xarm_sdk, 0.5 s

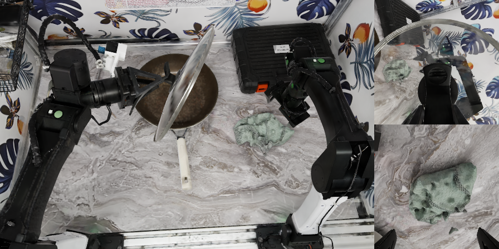R 373 -306 136, 2 2 -100, -87 -50 -3, 92. L 357 71 369, 33 -91 -25, -14 -30 94, 31. Camera 13 16 917, 39 -3 -92, -5 -100 1
right.set_servo_cartesian([372.5, -306.4, 136.1, -178.2, 0.4, -60.0])
right.set_gripper_position(840)
left.set_servo_cartesian([357.1, 71.4, 368.9, 104.7, -12.9, 16.4])
left.set_gripper_position(286)

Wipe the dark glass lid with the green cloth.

right.set_servo_cartesian([369.3, -311.3, 131.0, -180.0, 0.2, -60.5])
right.set_gripper_position(847)
left.set_servo_cartesian([357.0, 71.2, 368.9, 104.6, -12.9, 16.3])
left.set_gripper_position(0)
